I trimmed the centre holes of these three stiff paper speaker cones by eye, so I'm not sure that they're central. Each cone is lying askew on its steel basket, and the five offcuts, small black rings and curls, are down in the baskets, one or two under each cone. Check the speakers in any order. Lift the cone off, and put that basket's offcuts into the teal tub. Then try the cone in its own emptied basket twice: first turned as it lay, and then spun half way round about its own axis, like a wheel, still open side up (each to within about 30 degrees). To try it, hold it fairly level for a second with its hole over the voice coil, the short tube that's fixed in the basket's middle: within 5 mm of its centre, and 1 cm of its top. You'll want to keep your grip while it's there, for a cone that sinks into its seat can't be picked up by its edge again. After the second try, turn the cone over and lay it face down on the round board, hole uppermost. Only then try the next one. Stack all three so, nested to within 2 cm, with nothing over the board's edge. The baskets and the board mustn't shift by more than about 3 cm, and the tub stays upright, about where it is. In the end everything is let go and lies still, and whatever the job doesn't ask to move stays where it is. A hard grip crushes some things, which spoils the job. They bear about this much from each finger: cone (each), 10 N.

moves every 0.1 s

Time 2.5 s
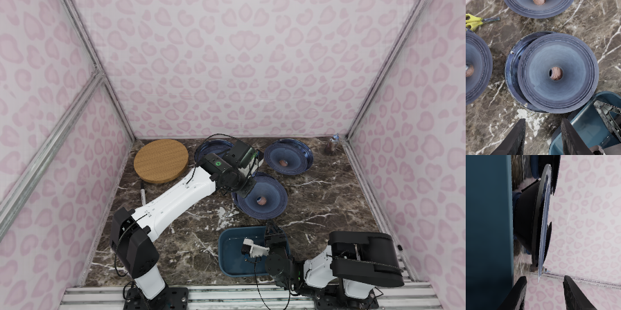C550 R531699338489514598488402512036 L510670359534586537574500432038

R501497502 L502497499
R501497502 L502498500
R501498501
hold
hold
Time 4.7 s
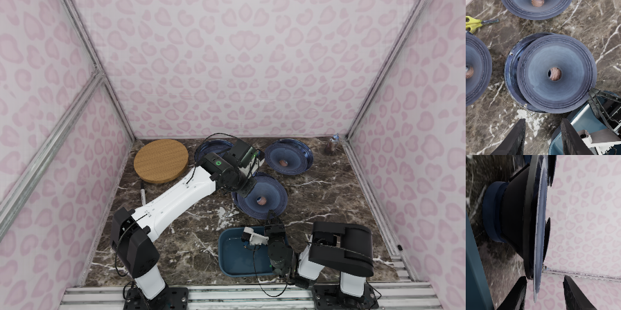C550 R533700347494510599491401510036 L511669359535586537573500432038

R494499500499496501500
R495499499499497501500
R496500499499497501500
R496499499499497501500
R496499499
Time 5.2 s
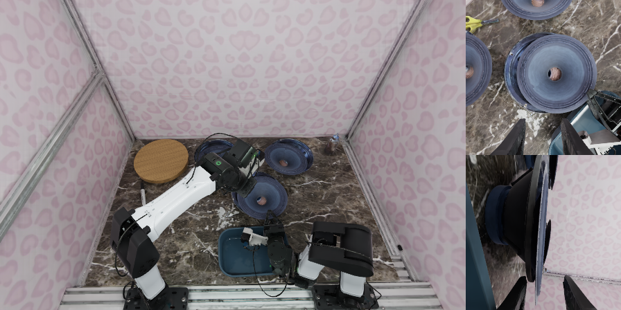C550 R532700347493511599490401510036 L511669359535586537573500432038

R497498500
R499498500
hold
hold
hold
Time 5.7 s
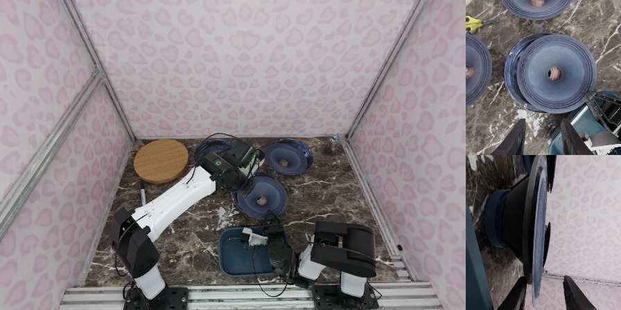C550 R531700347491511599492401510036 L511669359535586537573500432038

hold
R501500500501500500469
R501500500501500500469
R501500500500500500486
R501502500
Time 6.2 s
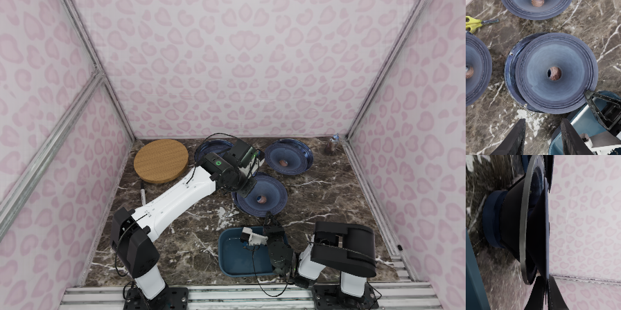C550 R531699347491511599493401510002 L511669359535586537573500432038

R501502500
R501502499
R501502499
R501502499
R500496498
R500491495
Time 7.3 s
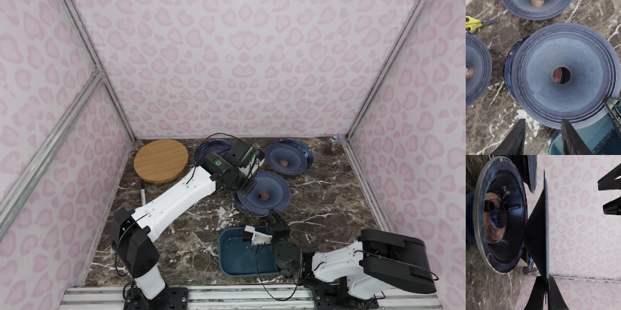C550 R532685343489509599496400509002 L511669359535586537573500432038

R502492496499503495500
R503502499499503495500
R501501500500503497500
R500498500
R499496500
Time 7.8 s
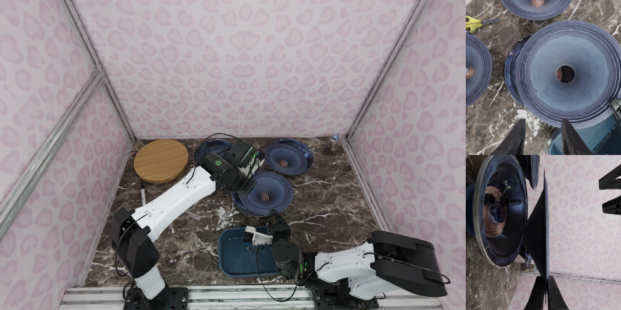C550 R533685342491511599491401510002 L511669359535586537573500432038

R498497500
R498497500
hold
hold
hold
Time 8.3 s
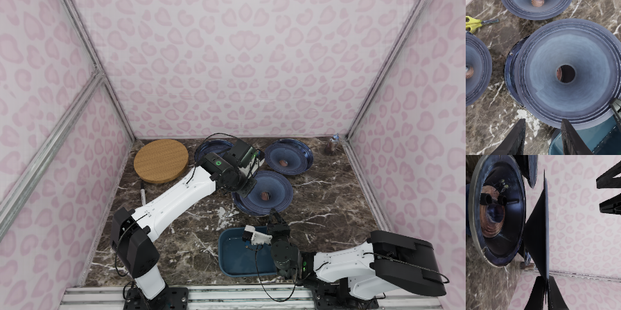C550 R532684342492510599492401510002 L511669359535586537573500432038

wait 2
R514493509500499501500
R529485518501500502500
R541480524502499503500
R545481524503498502500
R542489523502494499500
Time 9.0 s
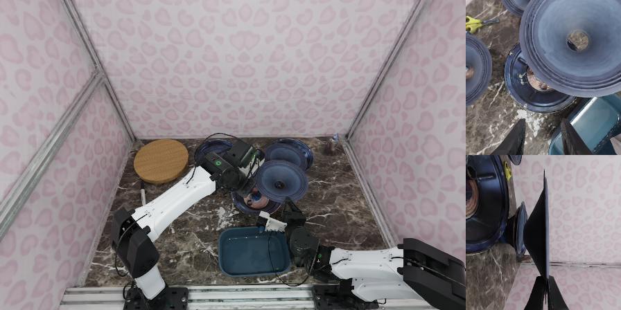C550 R547677350499507600500400507002 L511669359535586537573500432038

R541495524501493498500
R541501526500491497500
R539506526500490496500
R538510526499488496500 L505516507497500503500
R535509525499487496500 L510533515495499505500
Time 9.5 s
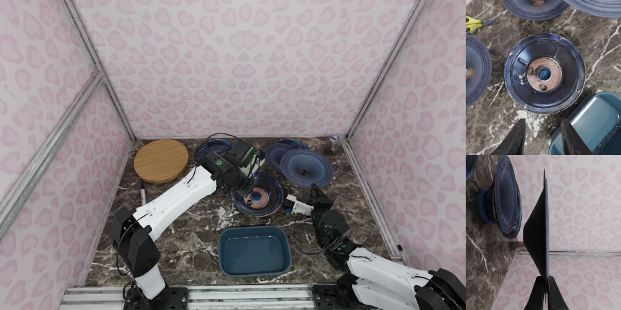C550 R573676363505506600501400506002 L512671360534587536573500432038

R533505525501485498500 L515547520492499507500
R530503526502484499500 L515553520491499508500
R529498527503484499500 L515549521492499508500
R528488529507484500500 L515544521492499507500
R511477521510485499500 L508528514495499505500
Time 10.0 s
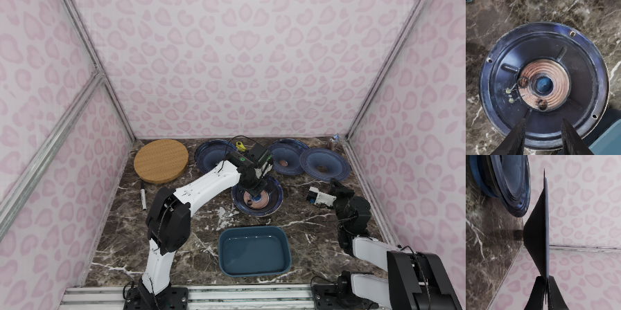C550 R595683375504514599502401514002 L520691369525593527573500431038

R495477510510486498500 L500515504496499503500
R482479501509487498500 L493503497498499502500
R486484499507491498500 L493498497
R490486499506494498500 L493498497
R493488499505495498500 L494498497
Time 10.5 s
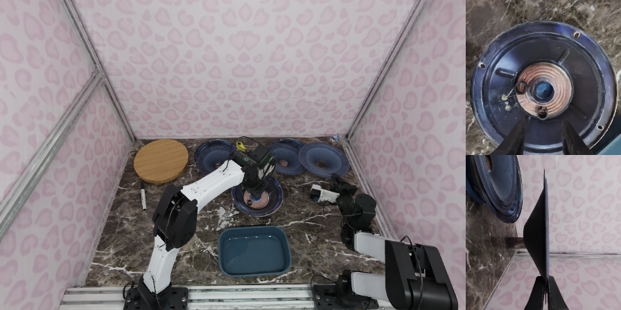C550 R594680377495509599501400509002 L521694370524594525573500431038

R495490499504497498500 L494498496
R497493499503498498500 L495498496
R499494499 L495498497
R500497499 L496497498
L497497499
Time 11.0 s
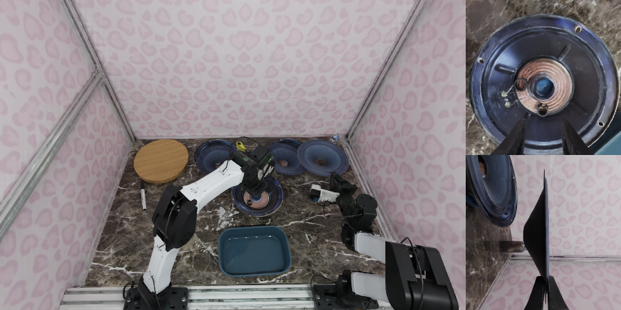C550 R592677376492505600499400505002 L520694369523594524573500432038

L498497500
R501502500
R501502500
R501502500
R501502500
R501502500
R501502500
R501502500
R501502500
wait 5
L494515495495500505500
L488530490489500510500
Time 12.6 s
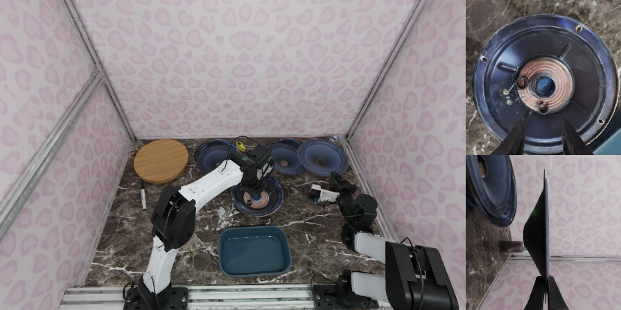C550 R592677376492505600499400505002 L519694368522595524573500432038

L487539489488500511500
L489546490488500511500
L494543494492500508500
L497539496495500505500
L499530498497500503500
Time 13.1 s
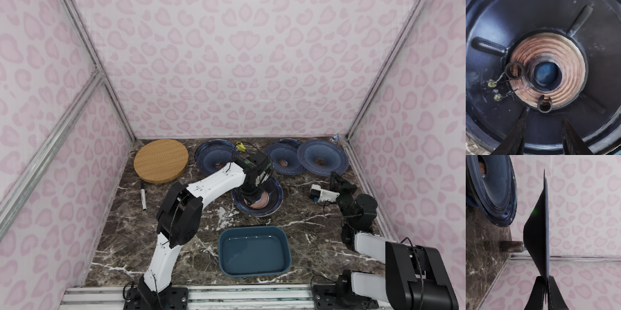C550 R592677376492505600499400505002 L515705365513598515574500432038

L502522501
L503516502
L502515501
L501515500498500502500
L501515500497500503500
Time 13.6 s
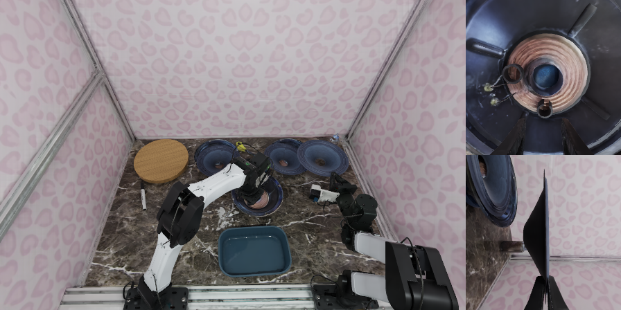C550 R592677376492505600499400505002 L516707366514598515574500432038

L500514499497500503500
L500508499
L501499501
L502494501
L501494501
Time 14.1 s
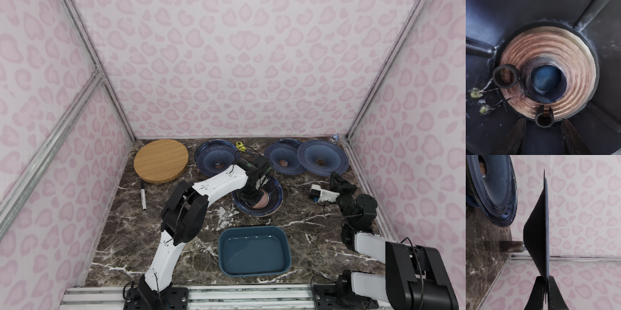C550 R592677376492505600499400505002 L516710366512599513574500432038

L500496500
L499498500
hold
hold
hold
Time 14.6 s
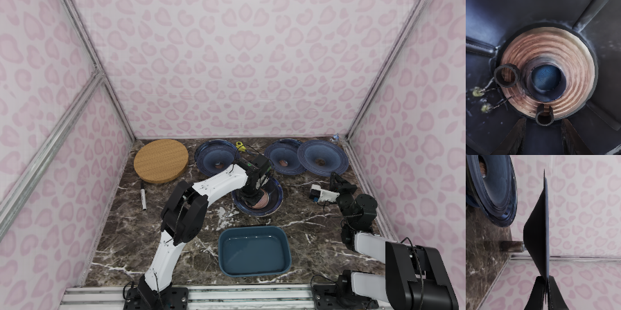C550 R592677376492505600499400505002 L516710366511599513574500433038

hold
L501503500
L501509500500500499500
L501513500
L501518500500501499500
L500517498
L501513498
L501510498
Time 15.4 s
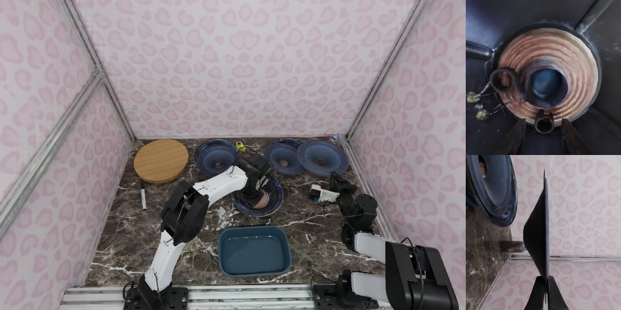C550 R592677376492505600499400505002 L516712366512598514574500433038

L500510498
L500510498499501500477
L499510497499501500477
L499508497499501500487
L499507498
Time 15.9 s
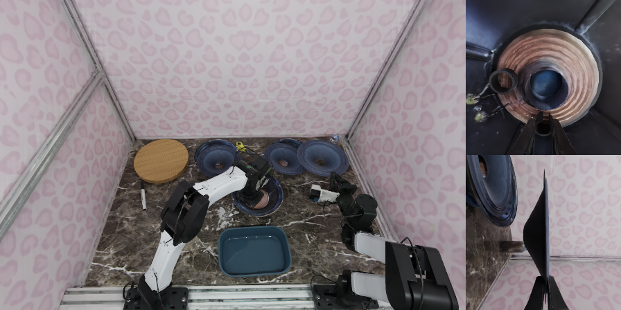C550 R592677376492505600499400505002 L516712366513598514574500433019

L499507498
L499507498
L498485497499501500506
L497463496500501498500
L498447488501501497500
L501434483503501494500
L502440470505501491500
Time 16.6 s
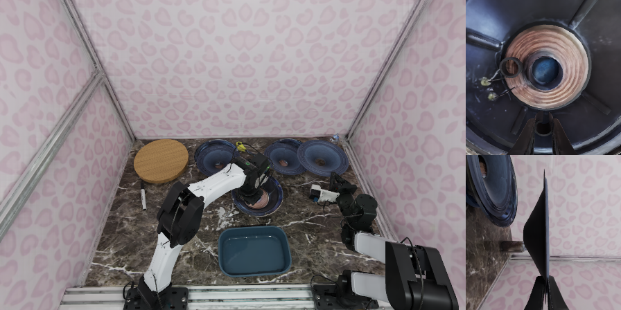C550 R592677376492505600499400505002 L515704364514598514574500432019

L504453460505501490500
L505472457503501491500
L507485458503500491500
L508490461505499490500
L508489460506498490500
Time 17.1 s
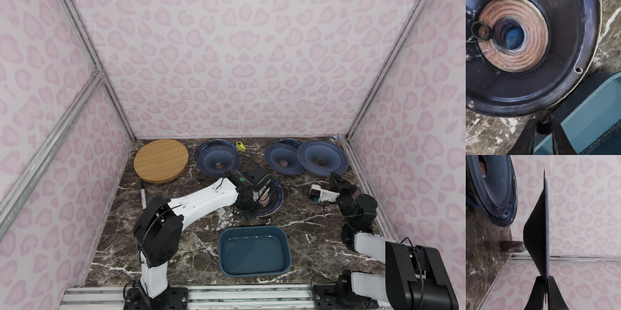C550 R592677376492505600499400505002 L514699345520597515571496430019

L511484462507498488500
L512482465508497487500
L510485466508497487500
L509492467508496488500
L509498468507496488500
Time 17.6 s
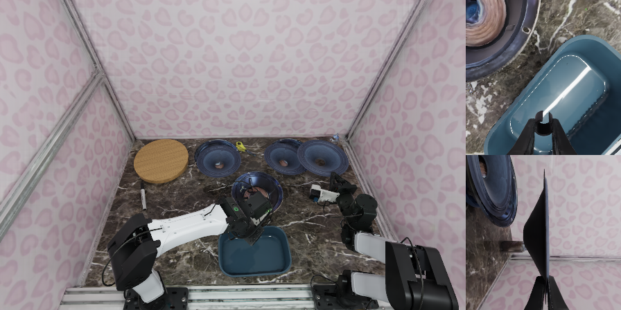C550 R592677376492505600499400505002 L516699326530594519570492429019

L509497480506496489500
L509507491506496490500
L510515499507496490500
L508514501506496491500
L510513503506498492500
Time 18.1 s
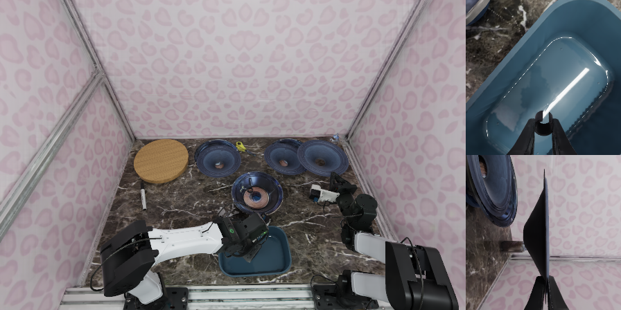C550 R592677376492505600499400505002 L515709320533592521571491430019

L513508508506498491500
L512511508505498493500
L509513506504499495500
L508511506504499496500
L507508506504498496500
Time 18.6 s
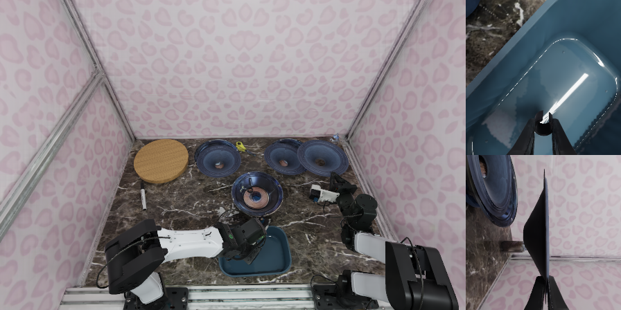C550 R592677376492505600499400505002 L516715320537590523570489430019

L507505507504498496500
L506505506503498497500
L505505506503498498500
L504506506502498498500
L503505505502498498500
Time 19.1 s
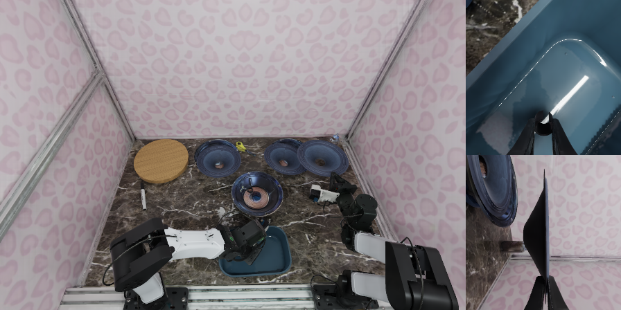C550 R592677376492505600499400505002 L517719321538589524571489430019

L503503505502499498500
L503499504502499498500
L503498504502499498500
L503498504
L502498503
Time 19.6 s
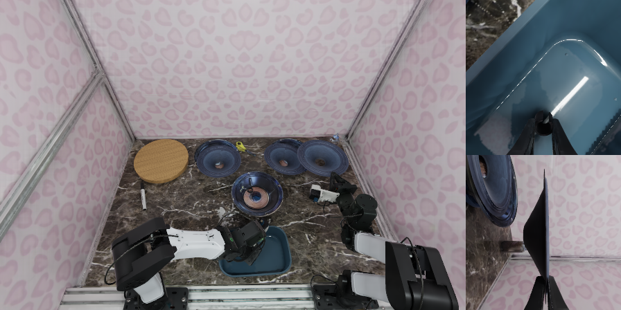C550 R592677376492505600499400505002 L518719321539589525571488430019

L502498503
L501499502
L500499502
hold
hold
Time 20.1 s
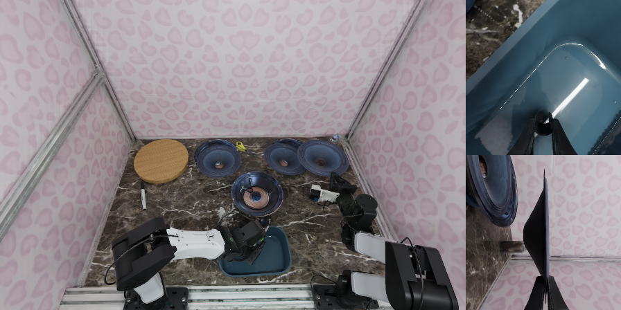C550 R592677376492505600499400505002 L518719322540588526571489430019

hold
hold
L500500500500500500519
L500500500500500500519
L500500500500500500512
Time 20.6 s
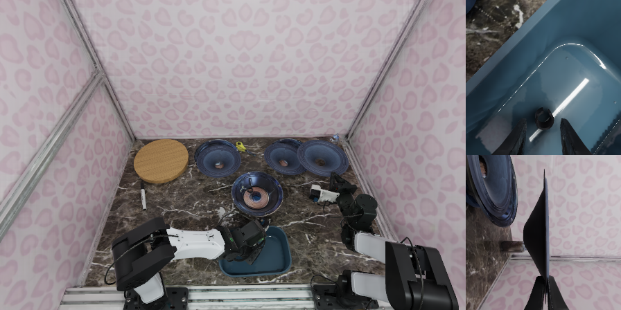C550 R592677376492505600499400505002 L518719322540588526571489430037

hold
hold
hold
L500478499500498501500
L500456498500495501500
L500436501499493501500
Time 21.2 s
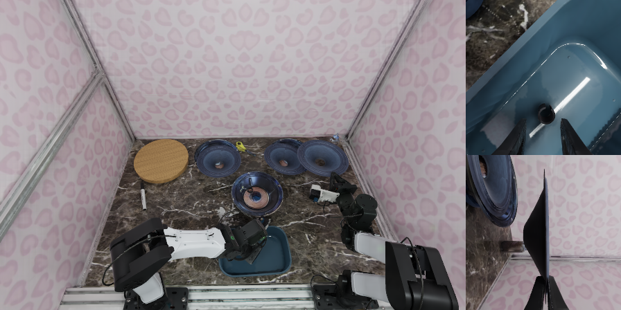C550 R592677376492505600499400505002 L518714322537589527573490433037

L502424503500492499500
L495437514498488502500
L486456523495484506500
L482478540493479509500
L482493555492475510500
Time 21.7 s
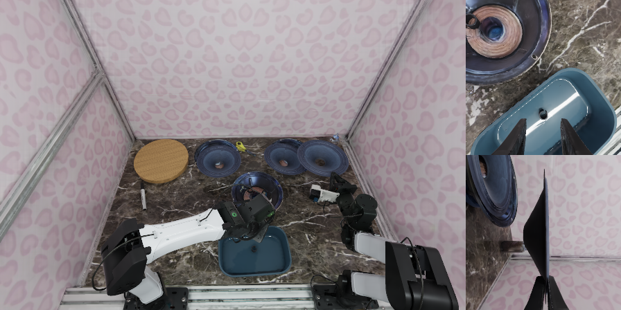C550 R592677376492505600499400505002 L520691334534588533584487448037

L484504562491473510500
L486504564491473509500
L488500565492472507500
L489498565493472507500
L488500562493472507500
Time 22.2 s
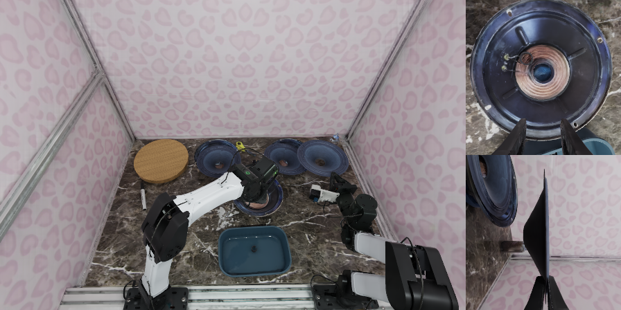C550 R592677376492505600499400505002 L519692364515593534598490483037

L487503559492472508500
L488517543491473508500
L488529528490473508500
L488538507490479508500
L491539498492484507500
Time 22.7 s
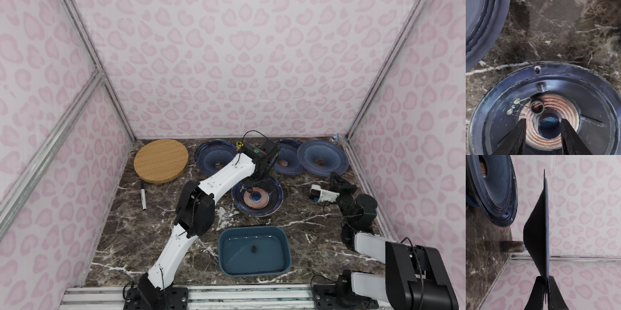C550 R592677376492505600499400505002 L518701383500595530599495515037

L492531494494490506500
L495525497497494504500
L496518497498497503500
L496513497499498503500
L497508497
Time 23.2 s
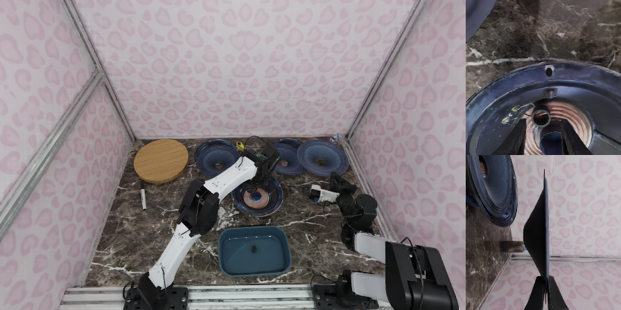C550 R592677376492505600499400505002 L517708382496596527597497522037

L497505497
L497504497
L497504496498500503500
L497504496
L498504496
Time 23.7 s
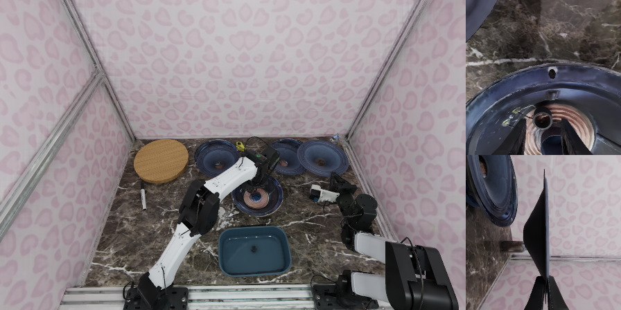C550 R592677376492505600499400505002 L517709382495596527597499523037

L499501497
L500498499
L501496500
L501497501
L501498501
